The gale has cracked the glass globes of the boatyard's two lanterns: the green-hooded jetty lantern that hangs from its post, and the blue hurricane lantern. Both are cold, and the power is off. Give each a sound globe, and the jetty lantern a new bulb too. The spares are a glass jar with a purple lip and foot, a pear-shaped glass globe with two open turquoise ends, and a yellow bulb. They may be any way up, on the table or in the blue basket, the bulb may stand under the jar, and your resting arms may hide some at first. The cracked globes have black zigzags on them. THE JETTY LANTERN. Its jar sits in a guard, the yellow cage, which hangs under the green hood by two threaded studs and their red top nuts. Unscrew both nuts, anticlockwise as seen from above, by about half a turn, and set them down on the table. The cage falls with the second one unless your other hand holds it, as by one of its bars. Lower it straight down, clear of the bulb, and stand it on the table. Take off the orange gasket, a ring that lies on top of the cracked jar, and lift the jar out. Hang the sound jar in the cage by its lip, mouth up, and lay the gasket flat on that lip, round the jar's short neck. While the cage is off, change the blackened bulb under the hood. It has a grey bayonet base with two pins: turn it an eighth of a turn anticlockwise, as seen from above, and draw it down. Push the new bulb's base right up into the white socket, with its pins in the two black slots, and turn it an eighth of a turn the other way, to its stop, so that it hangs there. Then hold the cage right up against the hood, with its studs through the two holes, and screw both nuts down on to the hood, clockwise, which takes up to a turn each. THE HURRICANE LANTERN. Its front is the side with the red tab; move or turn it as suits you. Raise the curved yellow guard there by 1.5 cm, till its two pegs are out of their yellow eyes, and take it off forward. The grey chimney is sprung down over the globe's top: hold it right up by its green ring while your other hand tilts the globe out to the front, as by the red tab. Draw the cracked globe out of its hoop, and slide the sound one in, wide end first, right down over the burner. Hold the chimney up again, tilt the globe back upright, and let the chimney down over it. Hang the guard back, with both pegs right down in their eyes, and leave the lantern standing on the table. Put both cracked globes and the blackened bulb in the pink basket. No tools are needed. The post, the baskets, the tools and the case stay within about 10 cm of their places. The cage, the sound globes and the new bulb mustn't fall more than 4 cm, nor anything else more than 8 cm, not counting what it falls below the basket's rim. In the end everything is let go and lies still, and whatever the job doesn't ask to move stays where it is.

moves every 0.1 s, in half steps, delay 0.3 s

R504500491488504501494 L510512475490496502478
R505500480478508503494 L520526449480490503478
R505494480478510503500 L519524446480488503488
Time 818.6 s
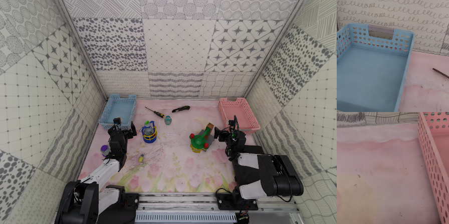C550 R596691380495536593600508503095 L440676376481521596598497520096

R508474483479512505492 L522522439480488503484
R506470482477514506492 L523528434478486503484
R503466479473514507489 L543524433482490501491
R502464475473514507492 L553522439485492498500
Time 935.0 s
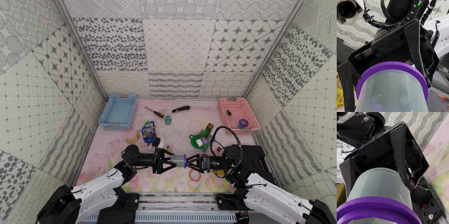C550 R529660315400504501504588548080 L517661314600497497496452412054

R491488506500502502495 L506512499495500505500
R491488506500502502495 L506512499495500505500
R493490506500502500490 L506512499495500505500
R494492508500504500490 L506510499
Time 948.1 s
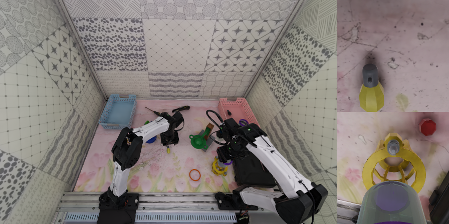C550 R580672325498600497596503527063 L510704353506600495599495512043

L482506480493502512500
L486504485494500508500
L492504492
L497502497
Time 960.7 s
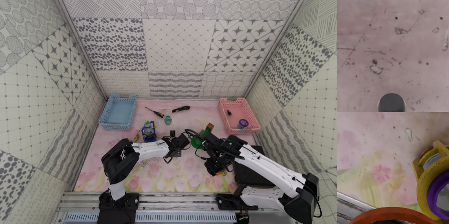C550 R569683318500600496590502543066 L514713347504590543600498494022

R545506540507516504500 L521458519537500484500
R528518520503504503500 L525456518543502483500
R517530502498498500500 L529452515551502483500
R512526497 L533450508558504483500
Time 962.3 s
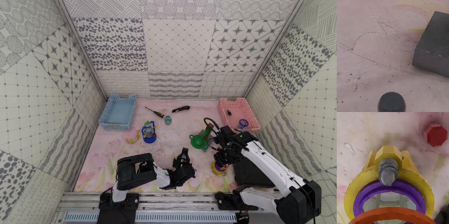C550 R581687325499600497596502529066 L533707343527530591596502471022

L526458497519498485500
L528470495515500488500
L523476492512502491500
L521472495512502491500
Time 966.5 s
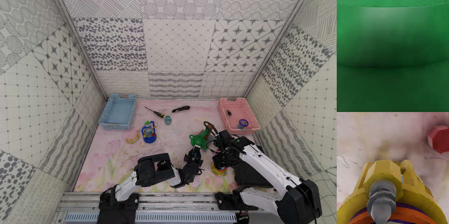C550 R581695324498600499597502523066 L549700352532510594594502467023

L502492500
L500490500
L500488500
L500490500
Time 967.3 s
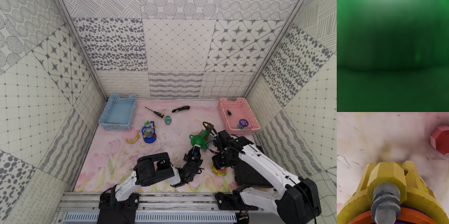C550 R580695324498600498597502523066 L549700352533510594594503467023

hold
R500500500500500500516 L498496499500498500500
R500500500500500500516 L496494499499496502500
R500500500500500500511 L499490496
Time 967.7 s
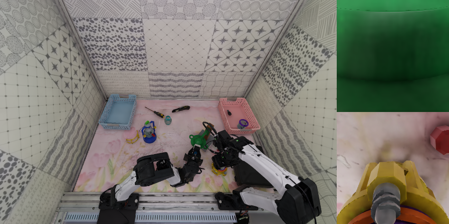C550 R580695324498600498597502523066 L549700352533510594594503467023

L499488496
R503468497 L500488498
R505438495498500499500 L499490496
R505436495 L501494496
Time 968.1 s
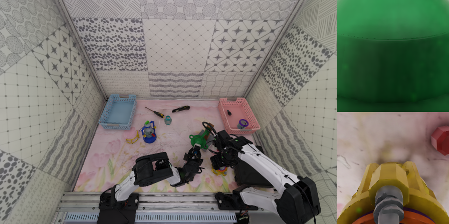C550 R580696324499600498597502523082 L549698352532510594594503467023

R510436514498500500495 L501494496
R520446528496502499495 L501492496
R521448540496500499495 L501492496
R525452551498498499490 L501486496499500496500
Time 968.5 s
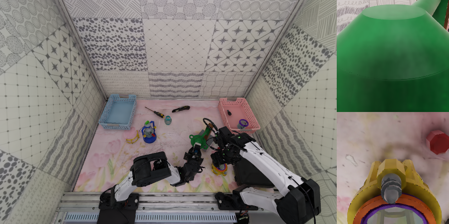C550 R580688326498600499597502523080 L549696352532511594595504468023

R530458554496496499490 L501484496
R535460555496496499490 L501480498500500494500
R538470560498496499490 L501482498500498494500
R542478561500494500493 L501486498500498494500
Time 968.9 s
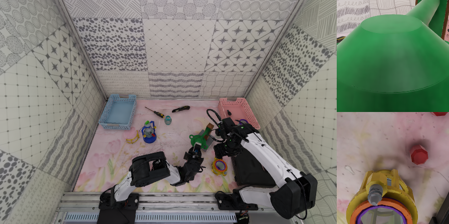C550 R583680336498600500598502521068 L549695352532511594594505467023

R547484564 L501492498
R543508565
R535528563498494500500
R525540556500494500500
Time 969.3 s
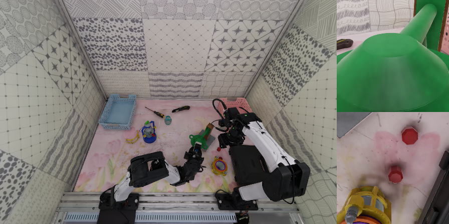C550 R589677348498600500598502520058 L549694352532511594594504467023

R509552545502496501495
R499560535506496500495
R494568524504498501494
R496556516
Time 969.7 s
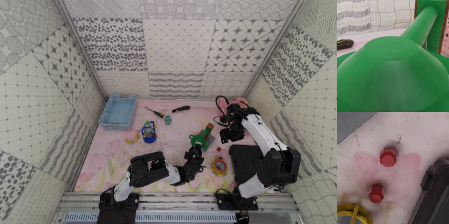C550 R593683356499600498598502521056 L549693352531510594595503468023

R495550512502498501490
R493542506502498501490
R491542498500498502490
R491538498500500500492
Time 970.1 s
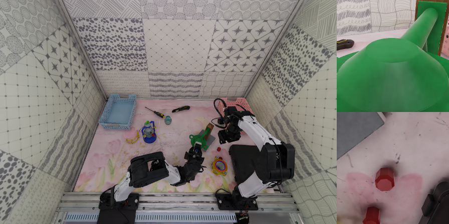C550 R592691358499600499598502521047 L549693352531510594595502468023

R493532498500500500495
R495530497
R497528497
R497526497
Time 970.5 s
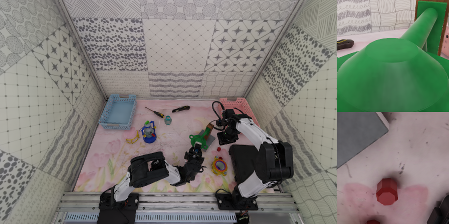C550 R591697358499600499598501522035 L549693352531510594595502468023

R497526495
R499524494
R499518494
R499514496
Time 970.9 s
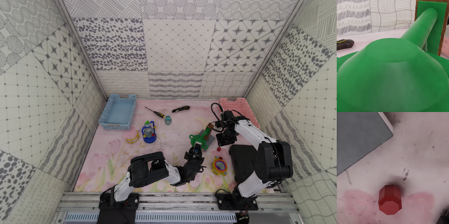C550 R591699357499600500598501522035 L549693352531510594595502468023

R499510496
R500510494
R502510493
R502510493
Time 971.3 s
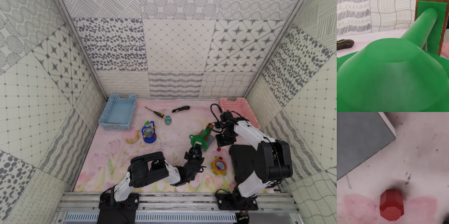C550 R590701358499600500598501522035 L549693352531510594595502468023

R502508493
R501506496
hold
hold
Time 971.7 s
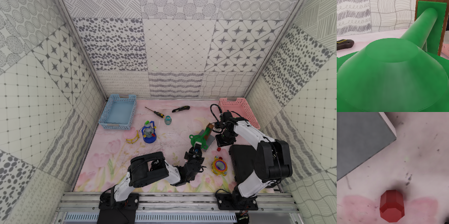C550 R590702357499600499598501522035 L549693352531510594595502468023

hold
R500510502500498500500 L504500499502510500500
R500522506502496501500 L508498498501520498500
R500530508502494501500 L510496498501528498500
R499532513504490501500 L513496495501536498500
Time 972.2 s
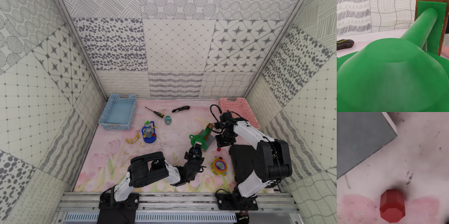C550 R590702357499600499598502522035 L549693352531510594595502468023

R499536513504488501500 L515494492502544500500
R500542508504488501500 L514496490502550501500
R500540502502490501500 L514496488505554503500
R501534498500494500500 L513496486505556503500
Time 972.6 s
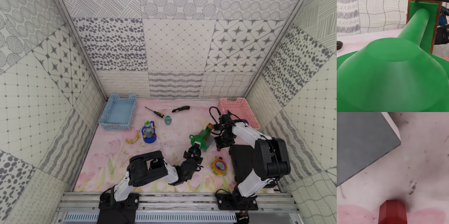C550 R590708357499600498597502524035 L550693352543510590590499457023

R500518502 L513496484505558503500
R501508506 L513498484505558503500
R500500506 L512502482503558503500
R501500504 L510504483501558504500
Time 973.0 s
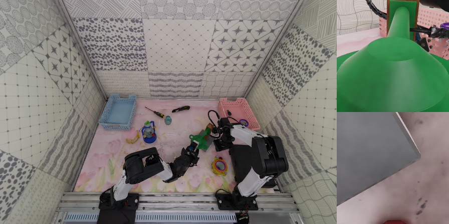C550 R590714356499600497596502527035 L550693352562510578578500438023

R500500502500496502495 L510508481501558506500
R500500502500496502495 L509510479500558506500
R500498502500498500490 L505506488501552506500
R500500500500498500490 L501504498503546503500
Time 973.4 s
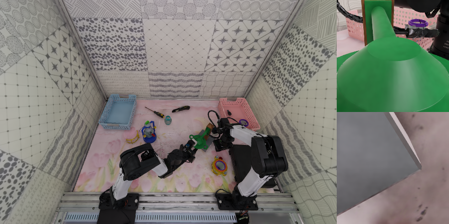C550 R590714356499600498596502527033 L551693352579509561561500421023

R500498500500500500490 L501504498503532503500
R500500500500500500490 L501504498501520504500
R500490500500500500495 L501510496501510504500
R500482500500500500495 L501514498
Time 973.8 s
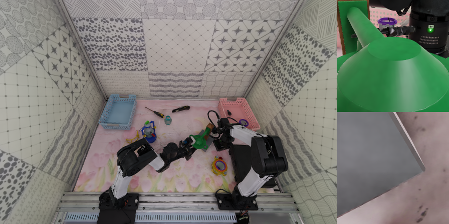C550 R590714356499600498596502528022 L551693352590509542542500409023

R500474500500500500495 L501516498501502504500
R500470500500500500505 L501518498
R499464504 L500522500
R500460508 L500524500
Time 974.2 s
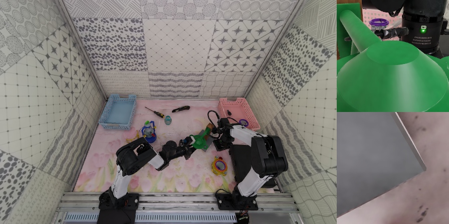C550 R590714356499600497596502528022 L551693352591509540540501408023

R500458508 L500526500501498504500
R500460508 L500526500
R498464509507500502500 L500526500
R498468509507500502500 L500526498
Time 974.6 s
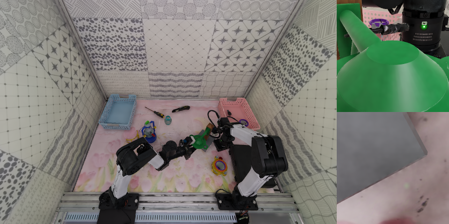C550 R590712355499600495596502528022 L551693352591509540540501408023

R498472509507500502500 L500526498
R498472509507500502500 L500526498
R497472511507502502500 L500526498
R499476511506502500500 L500524498495500505500
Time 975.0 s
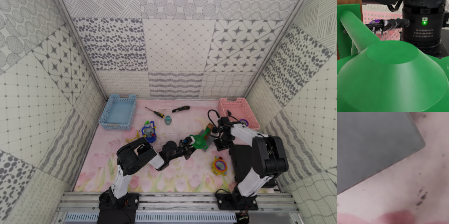C550 R590711355499600495596502529022 L551693352591508540540501408023

R500486506 L500526498496500507500
L500526498496500507500
L500526498496500507500
L500524498496500507500
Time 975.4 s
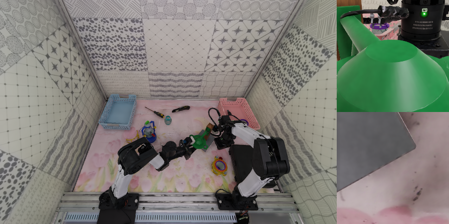C550 R590708357498600498596502529022 L551693352591507540540502409023

L500524498494500508500
L500524498494500508500
L500522498494500508500
L500522498494500508500
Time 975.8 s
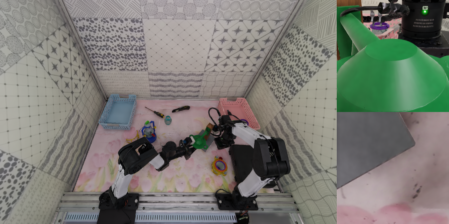C550 R590708356499600498596502529022 L551693352591506540540502409023

L500522498495500505500
L500522498495500505500
L500520498495500505500
L500522498494500508500
L500522498494500508500
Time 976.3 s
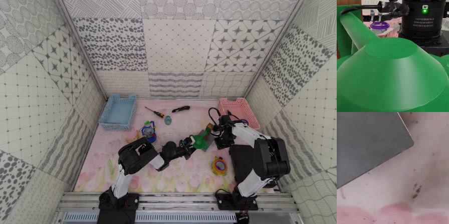C550 R590708356499600498596502528022 L551693352591506541540502409023

L500522498494500508500
L500522498494500508500
L500514498494498508500
L500506498494496508500
L500506498494496508518
L500506498494498508518
L498500499495498503512
L495480505
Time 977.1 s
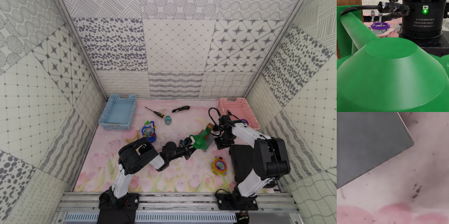C550 R590708356499600498596502528022 L552694352591508541541502409028

L496472507504498493500
L496470507504498493500
L495470505504498493500
L497470505504498493500
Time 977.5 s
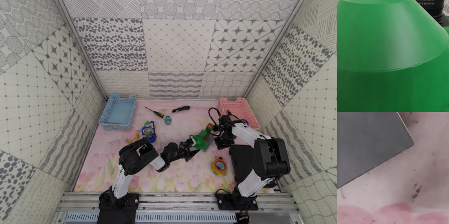C550 R590708356499600498596502528022 L552698351590514541541501409039

L469464500506496490500
L440462493508494490500
L434468490508494492500
L449482472506496492500
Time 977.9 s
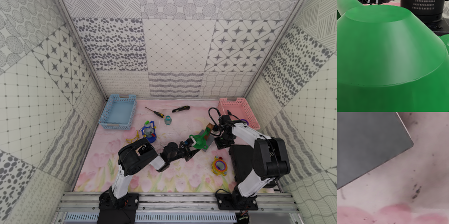C550 R590708356499600498596502528022 L551695350590512541542501409039

L468498448503498495500
L480508447
L508514442501504498495
L528514449501506498495
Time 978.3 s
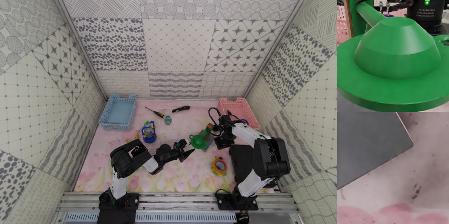C550 R590708356499600498596502528022 L541694347589510545545502411039

L538524445500506498493
L545546443497508503495
L550552446497506503500
L554544451498506500500
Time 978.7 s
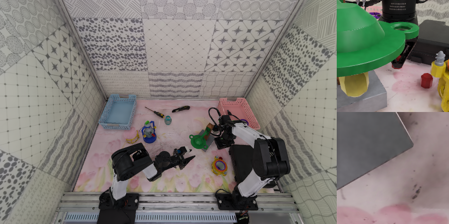C550 R590708356499600498596502528022 L544695336591510540540502408034

L541530467
L535526475500502498495
L530526480500500498495
L529528476498502500493
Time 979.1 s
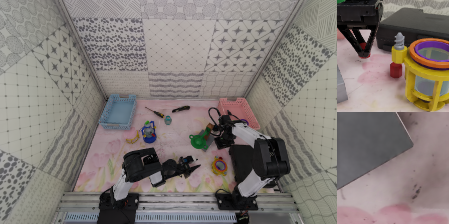C550 R590708356499600498596502528022 L552702327593512535535502406031

L525528477498502500495
L520526482498502500500
L519526485
L515526486499502502500
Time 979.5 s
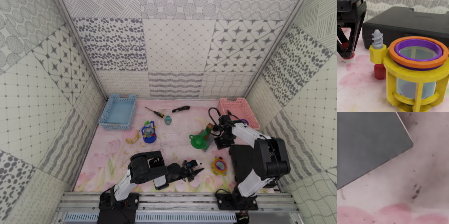C550 R590708356499600498596502528022 L556704323594512533533502406023

L515524486
L515524488
L515528486497502503500
L512528489
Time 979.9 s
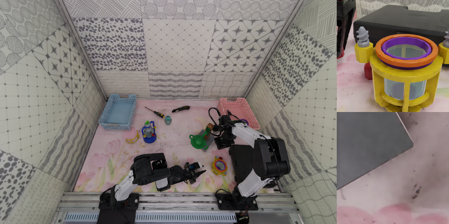C550 R590708356499600498596502528022 L559705321594512533533502405023

L506524492
L503524497
L503524495
L503524495
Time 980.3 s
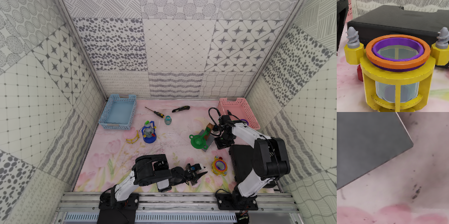C550 R590708356499600498596502528022 L560706320594511532532502405023

L503524495
L503518497
L501508498
hold
hold
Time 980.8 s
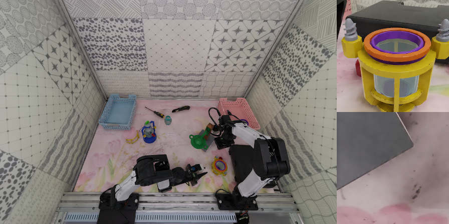C550 R590708356499600498596502528022 L560709319594514532532502405023

hold
L522506505
L544514510
L557516512
L554520511500502502500
L541516508
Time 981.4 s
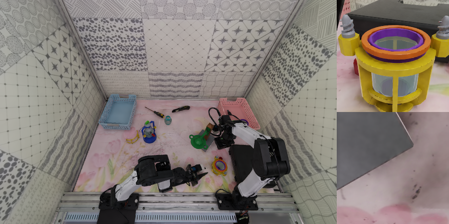C550 R590708356499600498596502528022 L564708320594511532532501405023

L533510508499502504500
L517510504
L508514500500502506500
L500518500500502506500
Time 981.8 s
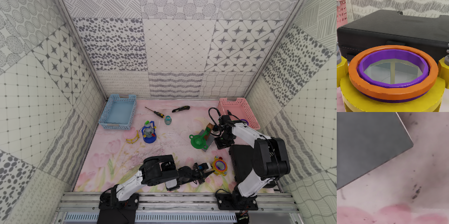C550 R590708356499600498596502528022 L572708322595507532532501405023

L500516500500500506500
L500512500
L500508500
L500508498499502504477
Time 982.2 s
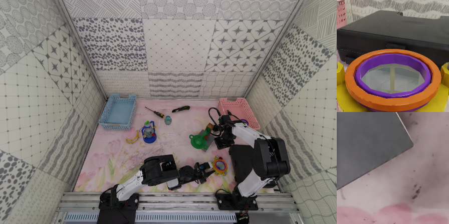C550 R590708356499600498596502528022 L573708322594508532532501405023

L500506498499502504477
L500504500500500502493
hold
hold
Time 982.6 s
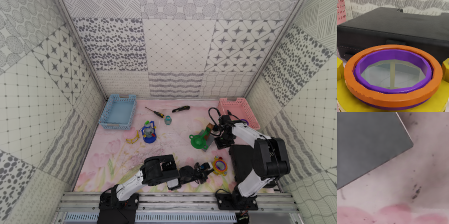C550 R590708356499600498596502528022 L573709322594509532532501405004

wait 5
L488476509500490500496
L475450517501480496496
L446454516501464498496
L421456516500454494496
L410462519500448492496
L407464526501446489496
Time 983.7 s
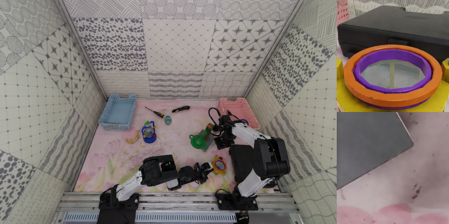C550 R590708356499600498596502528022 L570708323592512537537502407004

L429464530501456487496
L435466537501458487496
L440470538499462490496
L439472534499464490496
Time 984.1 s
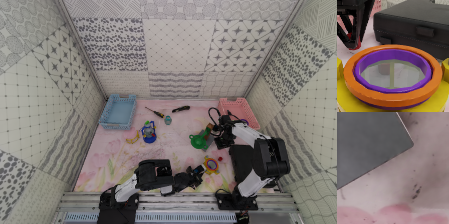C550 R590708356499600498596502528022 L558708322583514555555505416004

L447472528499470490496
L456474523499474490496
L462476520499478490496
L463478518500480492496
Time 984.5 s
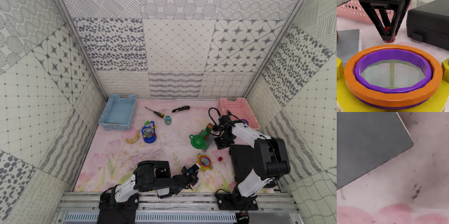C550 R590708356499600498596502528022 L551708326574514566566505425004

L465480517500482492496
L467480515500484494496
L467482515499484494496
L468484512499486494496
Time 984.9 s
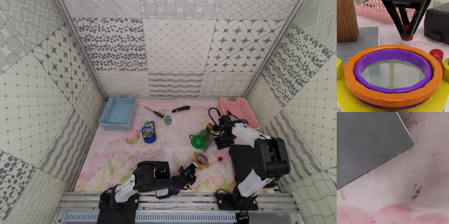C550 R590708356499600498596502528022 L547708328569514571571505430004

L474484511499488494496
L480484509500492494496
L483484506500492494496
L483482506500494494496
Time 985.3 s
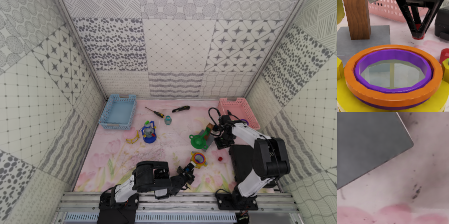C550 R590708356499600498596502528022 L545708329566514574574505433004

L485484506500494494496
L485484506500494494496
L489484505500494494496
L493484504500496494496
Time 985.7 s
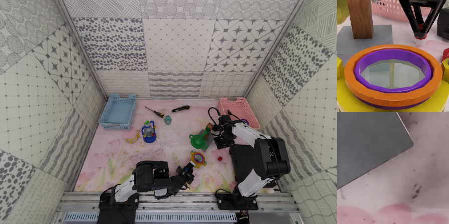C550 R590708356499600498596502528022 L544708329565514574575505433004

L499484502500498494496
L502484501500500494496
L506484500500500494496
L506484500500502494496
